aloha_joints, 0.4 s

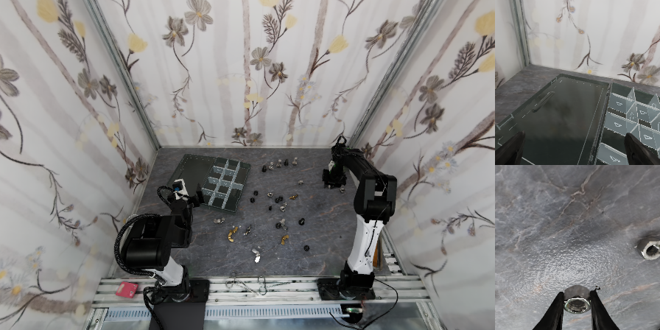R joints -6 125 102 -64 0 9, 432 -343 62, 4 0 -100, -26 -97 -1, 23. L joints 1 91 14 68 -6 -8, 377 323 132, 98 10 -16, 12 -98 12, 93. Camera -125 80 907, 63 -2 -77, -1 -100 2
[0.024, 1.596, 0.246, 1.186, -0.113, -0.144, 1.00, -0.097, 2.186, 1.776, -1.115, -0.004, 0.165, 0.25]

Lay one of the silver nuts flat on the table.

[0.024, 1.596, 0.246, 1.186, -0.113, -0.144, 1.00, -0.031, 2.323, 1.924, -1.192, -0.002, 0.095, 0.00]
